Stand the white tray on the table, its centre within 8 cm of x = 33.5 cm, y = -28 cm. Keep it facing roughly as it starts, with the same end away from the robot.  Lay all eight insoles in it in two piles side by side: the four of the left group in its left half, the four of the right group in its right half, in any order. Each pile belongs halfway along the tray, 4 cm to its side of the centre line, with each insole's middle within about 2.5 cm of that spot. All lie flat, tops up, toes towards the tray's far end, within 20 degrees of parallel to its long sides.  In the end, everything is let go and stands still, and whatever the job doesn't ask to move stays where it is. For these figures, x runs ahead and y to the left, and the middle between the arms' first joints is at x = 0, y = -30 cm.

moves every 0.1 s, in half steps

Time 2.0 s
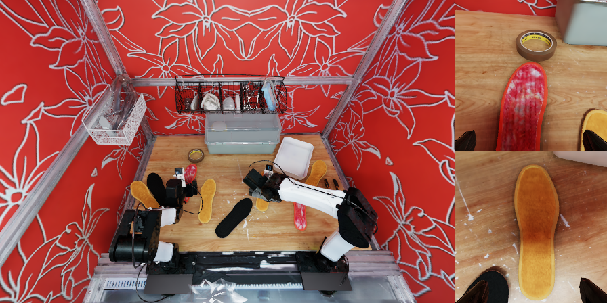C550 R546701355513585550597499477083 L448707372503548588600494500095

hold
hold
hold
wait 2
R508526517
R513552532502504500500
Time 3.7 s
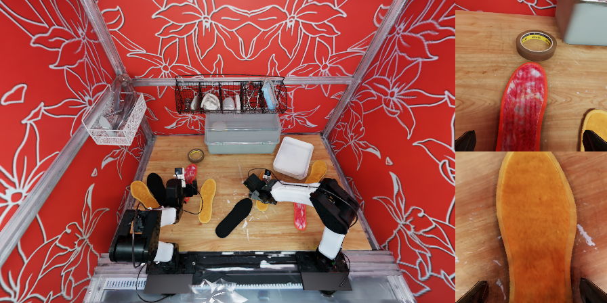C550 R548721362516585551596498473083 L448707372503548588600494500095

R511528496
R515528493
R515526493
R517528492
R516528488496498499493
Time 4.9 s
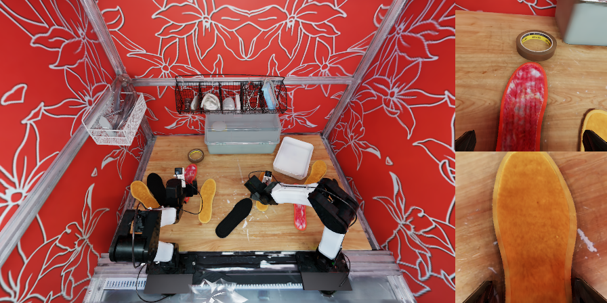C550 R549723363516582554596499473072 L448707372503548588600494500095

R512528481488498501500
R510528481488498501500
R512526481488498501500
R512526481488498501500
R512526481488498501492
R512526481488498501492
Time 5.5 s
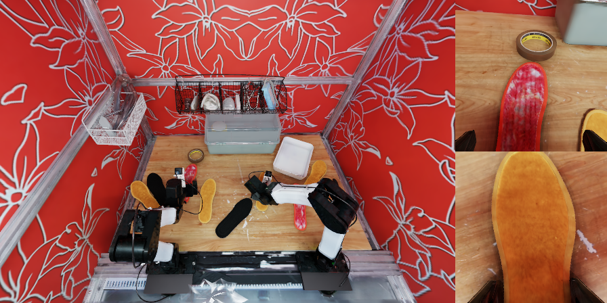C550 R549723363516582555596499473065 L448707372503548588600494500095

R510526481488498501500
R510528479488498501500
R510528479488498501500
R510528479488498501500
R510528479488498501492
R510528481488498501492
R510528479486498501495
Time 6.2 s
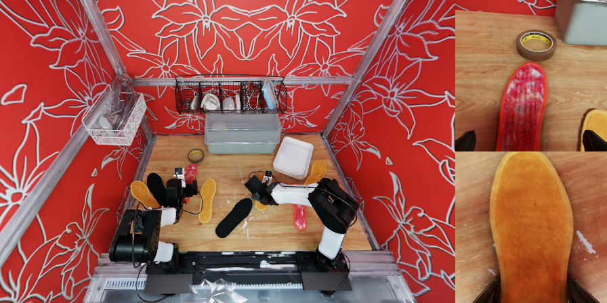C550 R549723363516582555596499473061 L448707372503548588600494500095

R510528479486498501495
R510528479486498501495
R510528479486498501488
R510528479486498501490
R510528479486498501490
R510528479486498501490
R510528479486498501490
R510502479486498501490
R510476479486498501490
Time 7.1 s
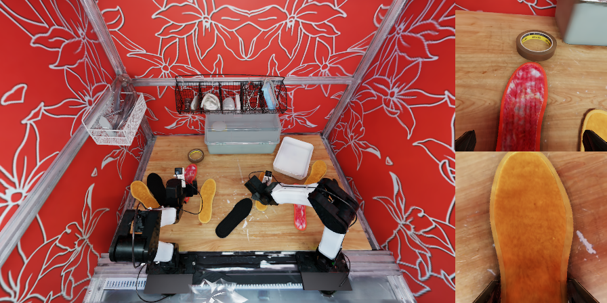C550 R549723363516582555596499473060 L448707372503548588600494500095

R508426482488498501490
R508378482490500502490
R520360508
R536368525501506504490
R581418552498510500490
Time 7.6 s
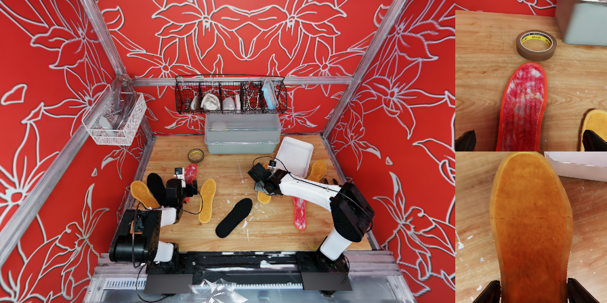C550 R552703365515584552596501470060 L448707372503548588600494500095

R607456571495510497490
R619476589498508498490
R610478603502506502490
R598482614505502505490
R594488621507502505490
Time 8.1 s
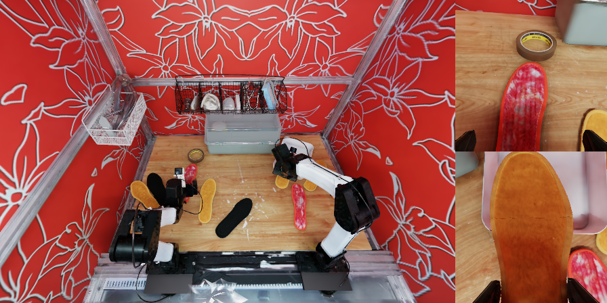C550 R578701383523586546590499457060 L448707372503548588600494500095

R594488623509502504490
R594484623510500506490
R591480619511500506490
R586480612511498504490
R562482587509496502490
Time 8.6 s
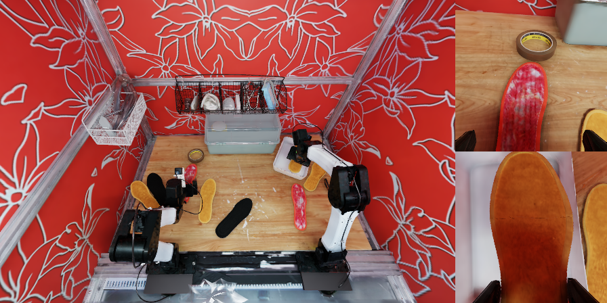C550 R599701405525585546587501450060 L448707372503548588600494500095

R543484566507494503490
R521486539505494503490
R505486522505492503490
R498488511504494501490
R498488511504494501490
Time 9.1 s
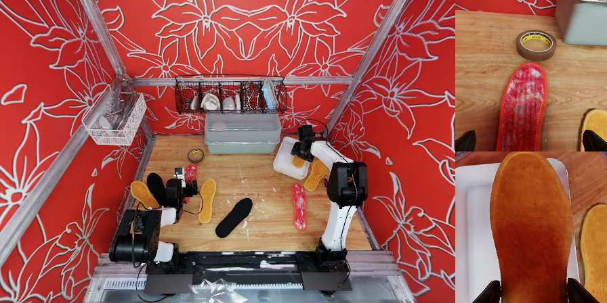C550 R604701410524585547587502451060 L448707372503548588600494500095

R500488510504496501490
R498488511
R498488509
R498488509
R500488508
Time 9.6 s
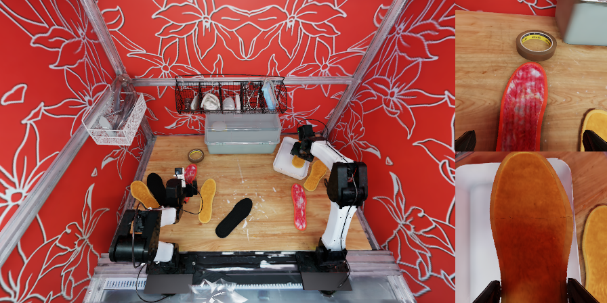C550 R603701410523585548588503453060 L448707372503548588600494500095

R500490508
R499492506
R501496504
R500496502
hold
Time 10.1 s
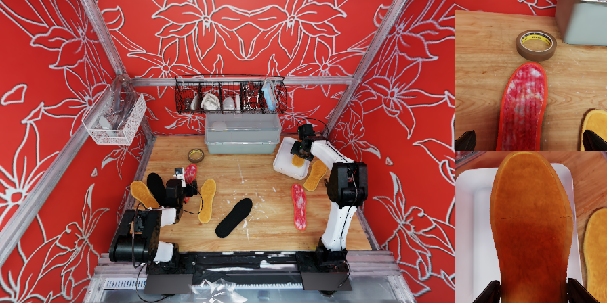C550 R603700411523584549588503453060 L448707372503548588600494500095

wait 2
R507520503 L519498484496506501500
R509542504 L538496467493510504500
R511568504 L572492433485524507500
R514594499 L595492408478534513500
R515600495 L603502390465542518500
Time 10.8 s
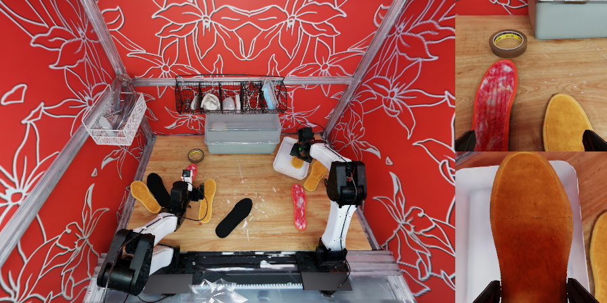C550 R604707412523583551588505453060 L462702364515550585599496485095

R517594492 L600518378456546524500
R515574493 L596528375447548530500
R513560495 L594520375448548532500
R509548496 L590514376451548531500
R507544492 L586510377455546530500
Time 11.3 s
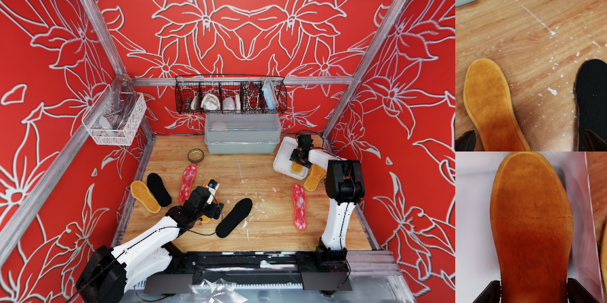C550 R606716412523583551588505453060 L488701341537572559585501447095

R506538490496500501514 L575510385459536527500
R506534489494500499508 L569508395465530526500
R506532489494500499500 L547504422476516520500
R505532485492500500500 L529500445483506514500
R503502485492500500500 L507498474490496508500
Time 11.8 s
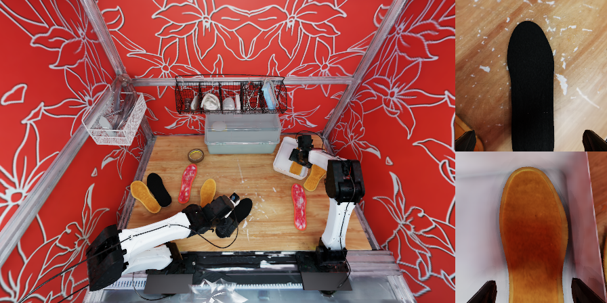C550 R606716413523582553588506453068 L503702323538585537571499429095

R504472483492500500500 L498496490495494505500
R508426478493498504466 L494494499499494504500
R510378479498498509466 L494492501500494502500
R532372450503496516482 L497492503
R550388418504492520500 L497490503
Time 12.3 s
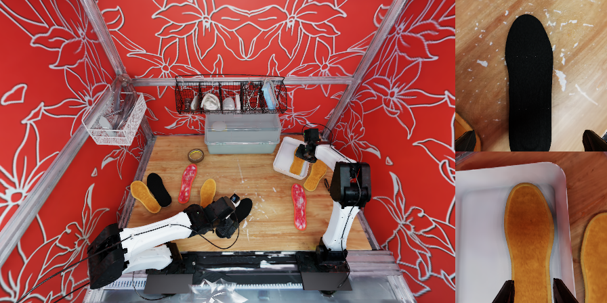C550 R610702410519583553588510454034 L502703322536586536572498431095

R551440403500492518500 L498492502
R538486412495490515500 L500494502
R507510445492490512500
R487510470493488508500
R483496487499492504500
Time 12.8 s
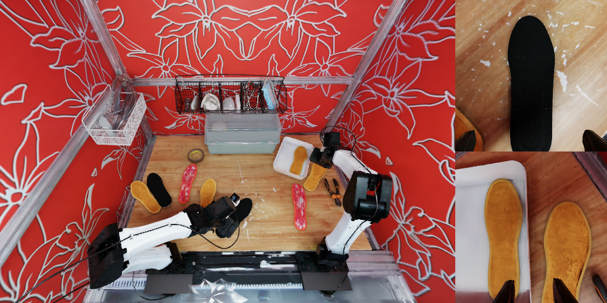C550 R619698399512584553588515455034 L502702323535586537573499432095

R487494488498494502500
R489494488
R491494488
R491494488
R494494491
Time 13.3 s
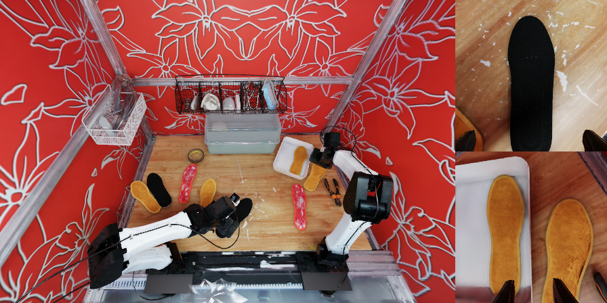C550 R618698398511584553588516456034 L502702323535586537573499432095

R495496495
R496500499
R498502498
R498502500
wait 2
L510522506
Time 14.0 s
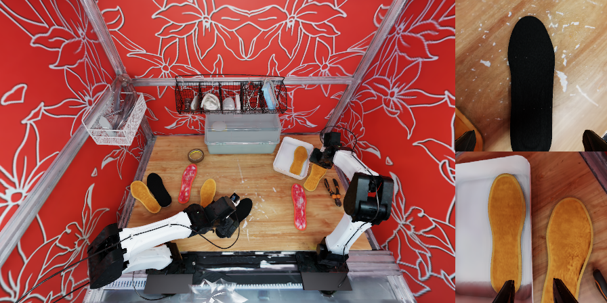C550 R617697397510585552589516457034 L502702323536586537573499432095

L517546513
L522574518
L520596518
R498522509 L516588515
R497540515 L516570515
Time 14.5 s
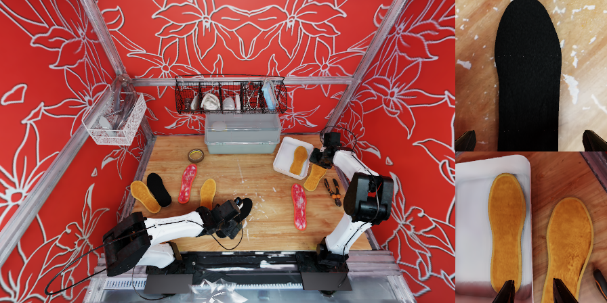C550 R617698397510585552589516457034 L505716324533587535573500431095

R494566522 L513548512503502493500
R494588530502504500500 L508538509503502495500
R493594526 L501534506
R495584524 L496534501
R501560524506506499500 L489534498
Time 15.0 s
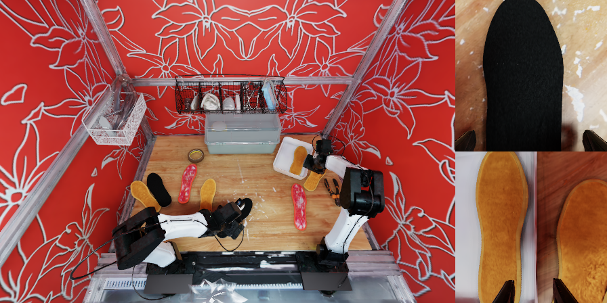C550 R614712399509586551589516458034 L508720326537585537572499431095

R505544523506506499500 L485532497
R506534519506506499500 L482532494
R505532515502506500500 L480534494
R506528511502506498466 L478536492
R508524509500506498466 L478536492
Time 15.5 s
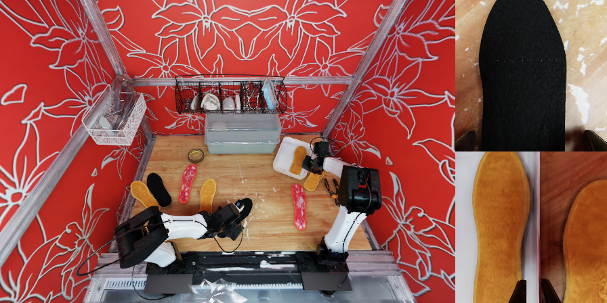C550 R614716401509584553589517458007 L508722326538584538572498431095

R507520505500506498488 L477534491497500505489
R505520505 L475534489495500507489
R505520505 L473534487493500508494
R505520505 L474534485492500510500
R505520505 L472534486492500510500
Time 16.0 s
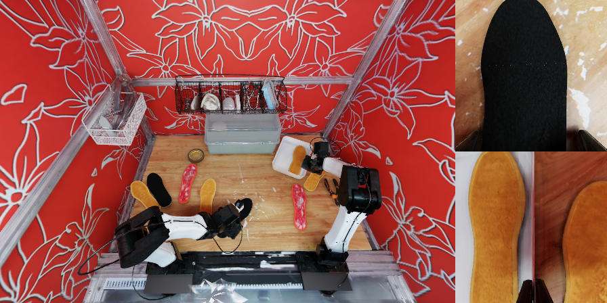C550 R614716401510584554589517458002 L508722327539583540572499431085

R505520503 L472534486490502510500
R504520501 L472532484490502510492
R503518497 L472532484490500512492
R503520493494500501498 L473534479488500513500
R502520489492500502498 L473534479488502513500
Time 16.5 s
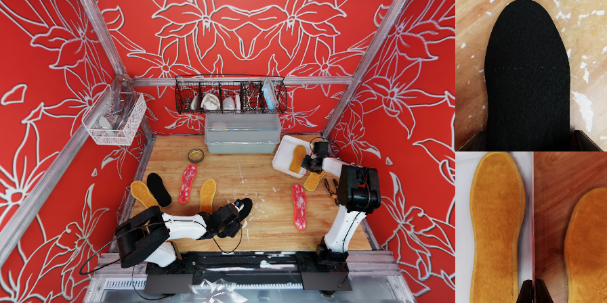C550 R614716403511582556589518457002 L508722328540582541573499431077

R502520489492500500498 L473532479488502513500
R502520489492500500498 L473532479488502513500
R502520489492500502498 L473532479488502513492
R502520489492500502498 L473532479488502513492
R502520489492500500498 L473534477488502513500
R502520489492500500498 L473532477488502513500
R502520489492500500498 L473532477488502513500
R502520489492500502498 L473532477488502513500
R505496474492500502498 L473532477488502513492
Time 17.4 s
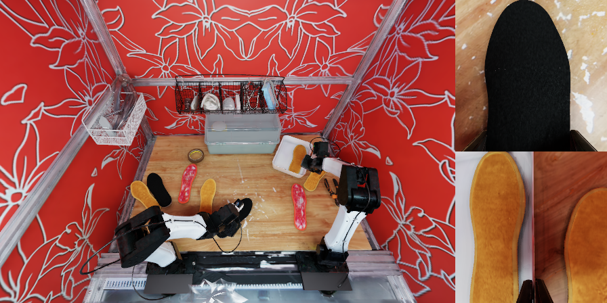C550 R614716403511582556589518457002 L508722328540582541573499431069

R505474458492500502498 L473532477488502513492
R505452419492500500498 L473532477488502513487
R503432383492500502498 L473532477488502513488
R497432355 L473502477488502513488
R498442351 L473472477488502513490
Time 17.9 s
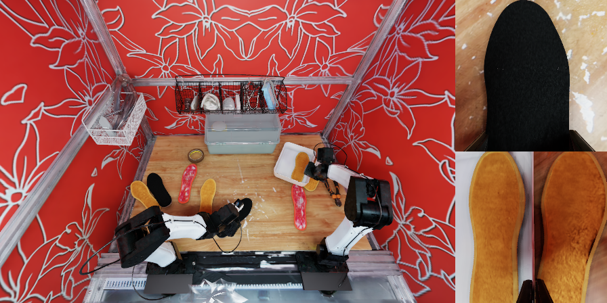C550 R613712384511586550588515455002 L508722327539583540573499431067

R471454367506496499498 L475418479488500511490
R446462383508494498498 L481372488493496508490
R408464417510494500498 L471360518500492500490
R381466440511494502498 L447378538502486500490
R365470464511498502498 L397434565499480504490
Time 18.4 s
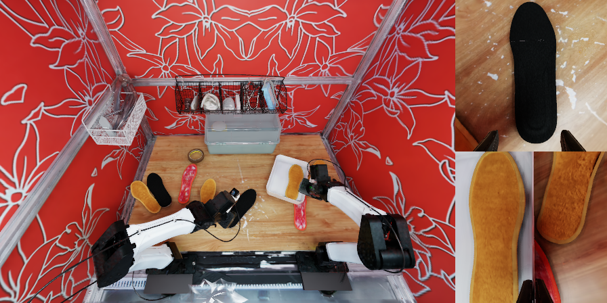C550 R596710361507586550592514463002 L501702330535584540577498436055

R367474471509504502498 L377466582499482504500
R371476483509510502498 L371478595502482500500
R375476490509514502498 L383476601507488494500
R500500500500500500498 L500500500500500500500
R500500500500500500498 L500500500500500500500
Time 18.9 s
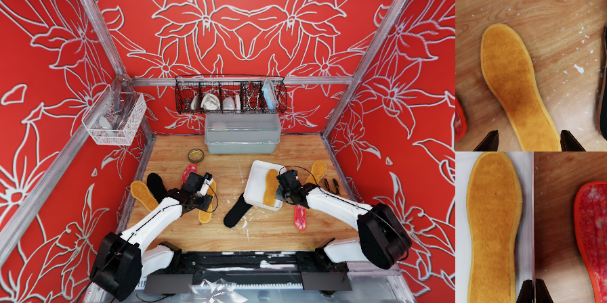C550 R573712357505587549594513468002 L479704343525588540587498450055

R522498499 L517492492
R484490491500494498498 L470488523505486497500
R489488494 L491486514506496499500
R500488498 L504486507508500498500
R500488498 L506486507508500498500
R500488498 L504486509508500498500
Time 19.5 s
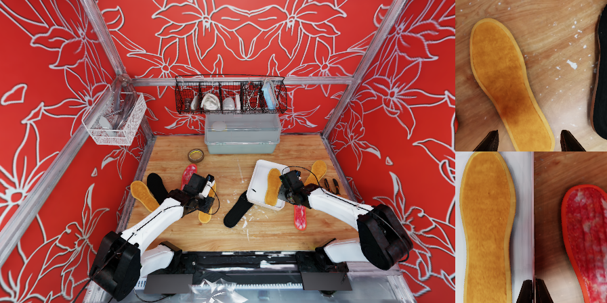C550 R574713356506587549594512468002 L477704343524589540588498453055

R506468499500498502498 L527484502508504498536
R512450497502500502498 L550482495509506496536
R532438497505500503498 L593480484511512496519
R550430504509502504498 L619478481513512493500
R567440508513504505498 L630476484513512493500
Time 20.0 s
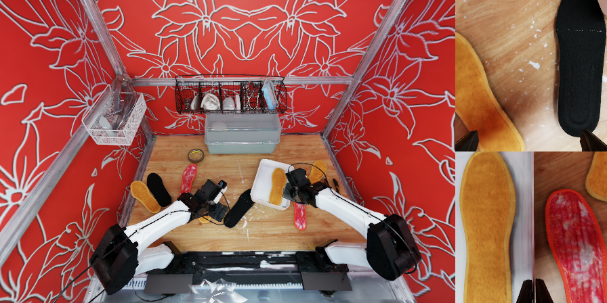C550 R580706354506587548593512466002 L492705336528588537581499441091

R571454507513500505498 L625472493514506491500
R560468505513496503498 L597470506514498491500
R547482502509494502498 L573470509512494491500
R521490502507492503498 L540474516510490492500
R503490505507492503498 L522478518509492494500
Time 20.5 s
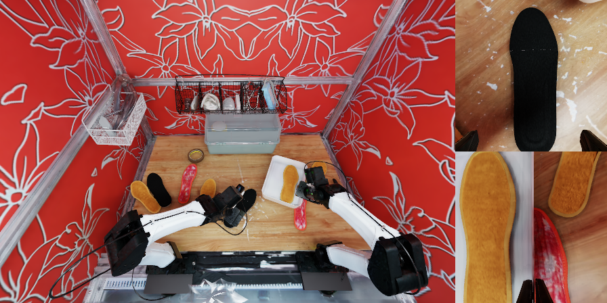C550 R592703354507586550592514464002 L507703333532586539577500436091

R495490507509492504498 L512482518507492494500
R496488509509496504498 L512482518505494495500
R498486511509498504498 L512484516505494495500
R499484513511498502498 L512484516505494495500
R499486513511498502498 L509486514505496497500
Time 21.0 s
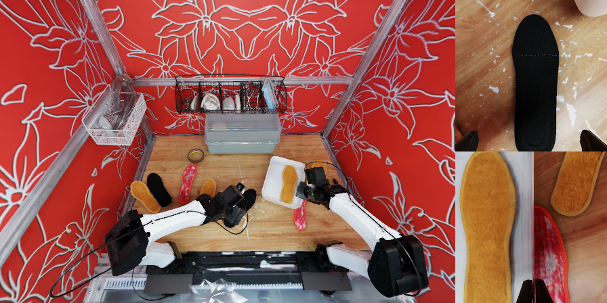C550 R591702354505586551593514466002 L508702334532585541579500438091

R498488511509500502498 L506490509
R500494508 L503496505
R499496506
hold
hold
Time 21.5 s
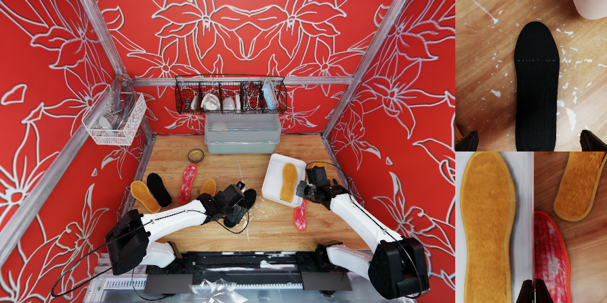C550 R591701355504584553593516467002 L509701335532585542579500439091

hold
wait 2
L511528504498502500500
L522556508496504501500
L527582511494504501500
L526592509494506501500
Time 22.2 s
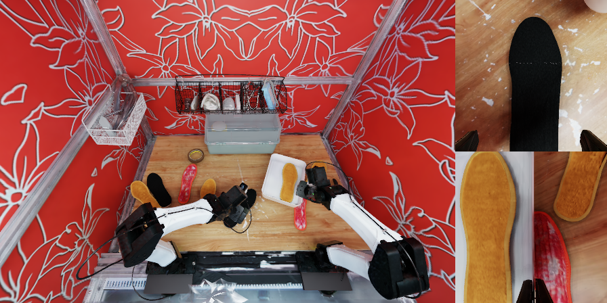C550 R591701355504584554593516467002 L512709337531586541579501439091

L519582504496506499500
L517566502499506494500
L512548499499504494500
L508538498499504494500
L505530495
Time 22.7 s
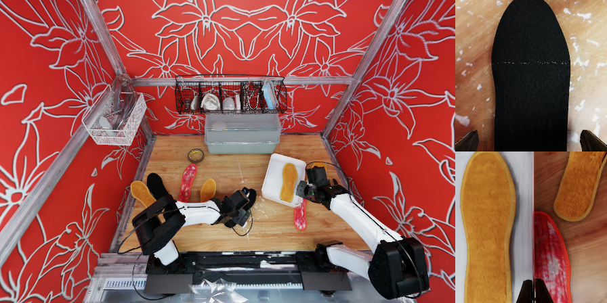C550 R591701355504584554593516467002 L515720339532586540579500438091

L498530492
L494528489
L491530488
L488530484496504501500
L486530483497504503500
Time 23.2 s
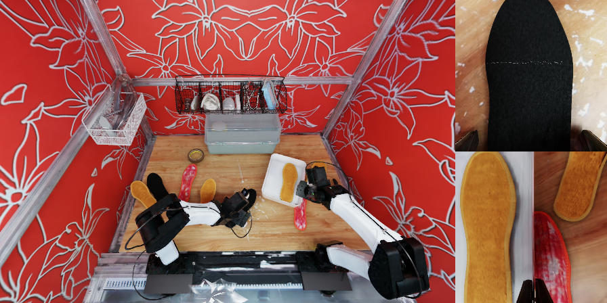C550 R591701355504584554593516467002 L515722339534585541579499438091

L484530483495504503500
L480534482495504503500
L477534480493504506493
L477534478491504508493
L476534476490504508500
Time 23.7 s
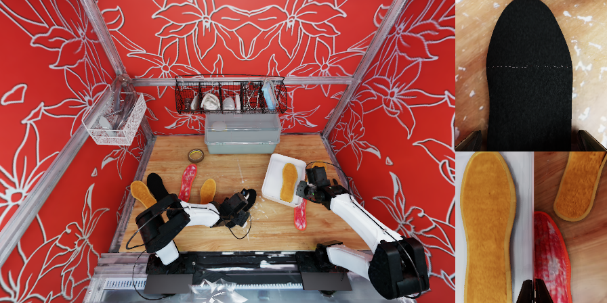C550 R591701355504584554593516467002 L516723340536583544579499438084

L476534476490504508500
L476534476490504508500
L476534474490504510500
L476534474488504511493
L476534474488504511493
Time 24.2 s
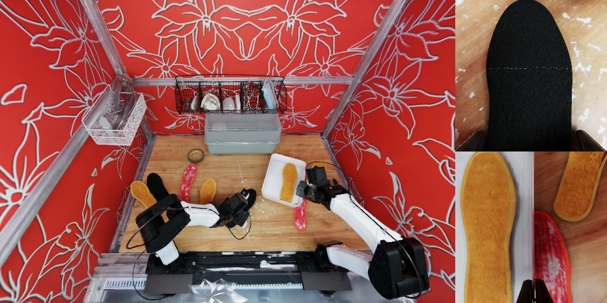C550 R591701355504584554593516467002 L516723340536582544578499438080

L474534475488502511500
L476534473488504511500
L474534475488504511500
L474534475488502511500
L474534475486502511492
L474534475486504511492
L474534475486504511495
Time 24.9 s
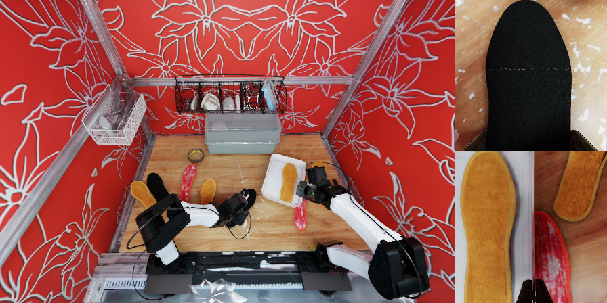C550 R591701355504584554593516467002 L516722340537582544578499438070

L476534473486504511500
L476534473486504511500
L476534473486504511500
L474534473486502511492
L476534473486504511492
L476532474488502511495
L476532474488502511495
L476532474488502511495
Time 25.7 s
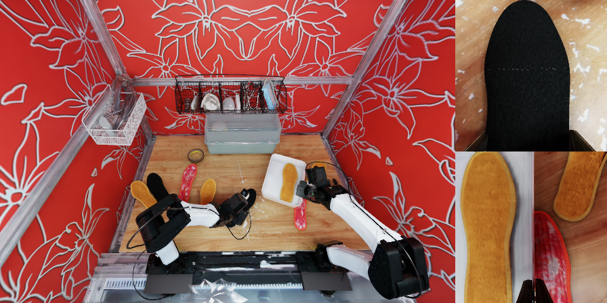C550 R591701355504584553593516467002 L516722340537582544578499438067

L476532474488502511488
L476532474488502511490
L476532474488502511490
L476532474488502511490
L476532474488502511490
L474502475488502511490
L474472475488502511490
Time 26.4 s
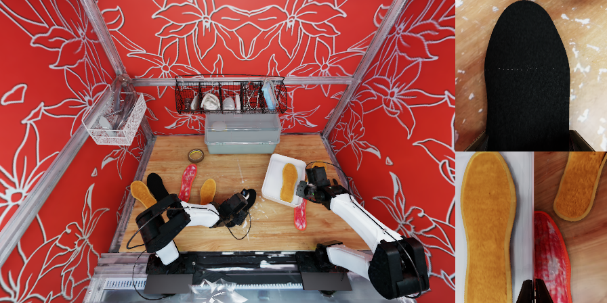C550 R591701355504584553593516467002 L516722339536582544578499437067

L475422477488500511490
L481374486491498508490
L465360516500494500490
L439370538505488495490
L387422555503484497490
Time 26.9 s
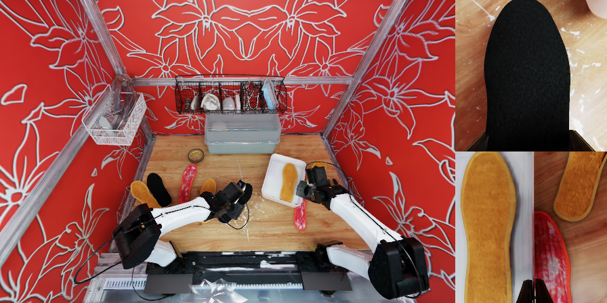C550 R591701355504584553593516467002 L507705340532586540580497441067

L361456567504484499490
L354472574505486497490
L358478574509488496490
L367476578511492496490
L372472581515496495490
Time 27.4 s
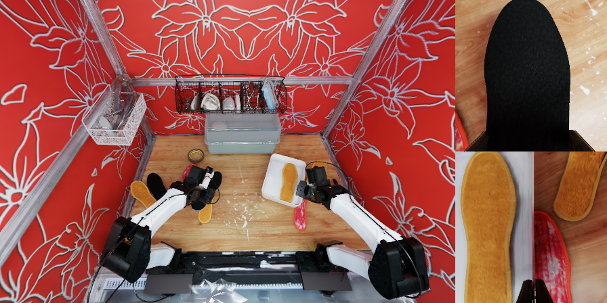C550 R591701355504584553593516467002 L473704355523587543591497459067

L380470581517500494490
L388468586517502494490
L421460579520508496490
L445456569522510497490
L478456548522512497490
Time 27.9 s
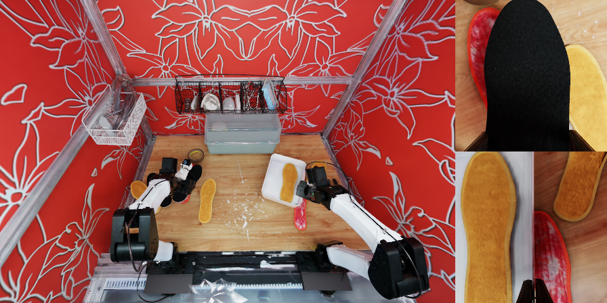C550 R591701355504584553593516467002 L452705365522587544593494465067

L495460536520510498490
L502460530518508500490
L500462531518504500490
L499462531518504500490
L499462531516502501490
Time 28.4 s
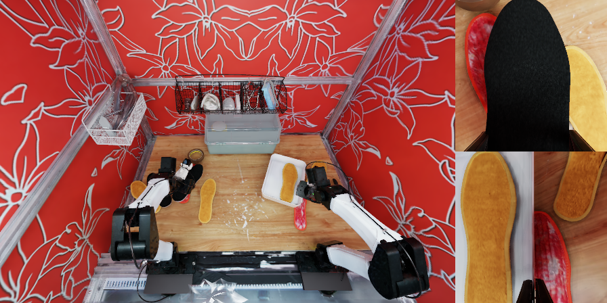C550 R591701355504584553593516467002 L452704366524586545592494461067

L498464529516502501490
L499472523513500501490
L498484511508500500490
L499490504
L498490502
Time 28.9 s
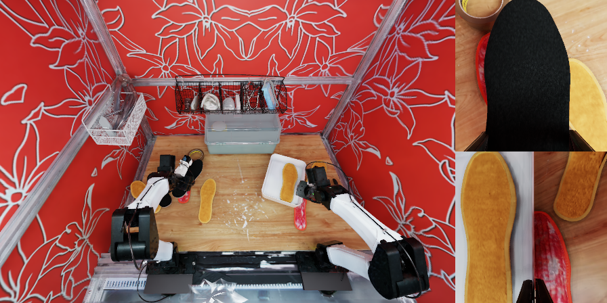C550 R591701355504584553593516467002 L452701369525583549592497460067

L500494500
hold
hold
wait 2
R474502502
R445504502
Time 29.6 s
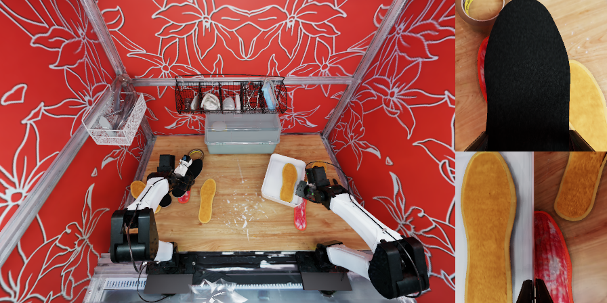C550 R589701355504585553593517467002 L452700369524583550592497460067

R396506504
R368506506502506498498
R357506510503512497498
R361504512505520497498
R378502512507524496498
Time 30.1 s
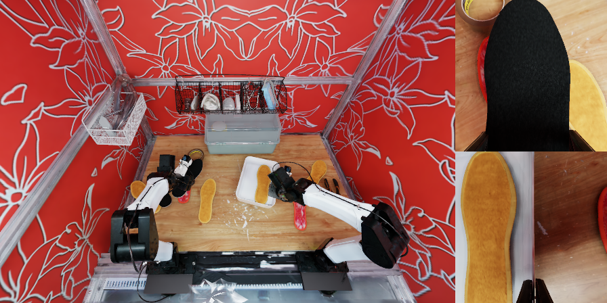C550 R557703356499586551595516474002 L452700369524583550592497460067

R388502512507524496498
R424502508507522494498
R454502506507520492498
R493518504506516490498
R513532503504514491498
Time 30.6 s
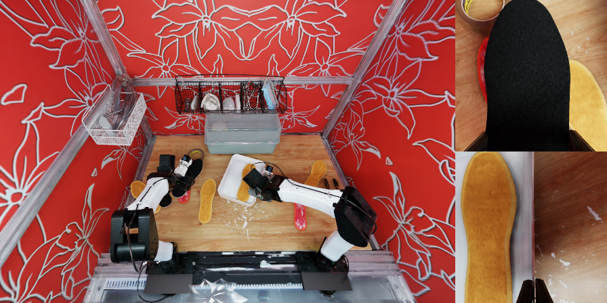C550 R539704357501586552593519468002 L452700369524583550592497460067

R523550501504510489498
R523564501506508490498
R523566501506506489498
R519560502506504490498
R513542505509504492498
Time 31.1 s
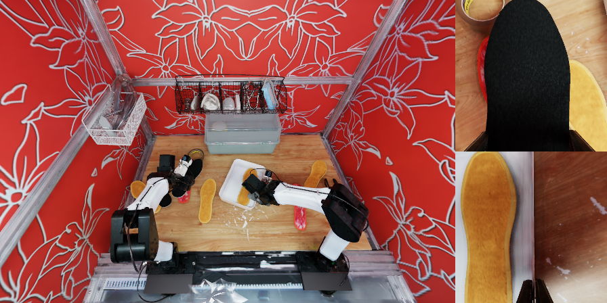C550 R540714357503586551592517465002 L452700369524583550592497460067

R513534505507504494498
R516534499505502493498
R519534494502502491498
R523532491500502490530
R522530489497502488530
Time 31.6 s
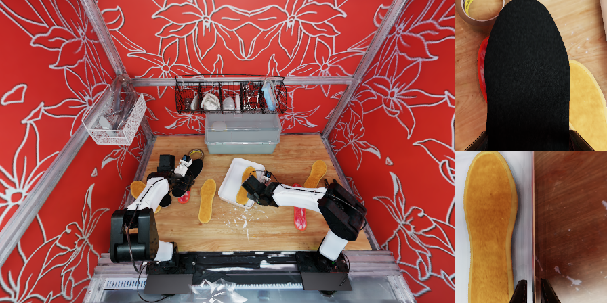C550 R539716359501583555591521465021 L452700369524583550592497460067

R526528486497502486520
R527528484495502485500
R529528483495500485500
R529528483495500485500
R527524484495500487500
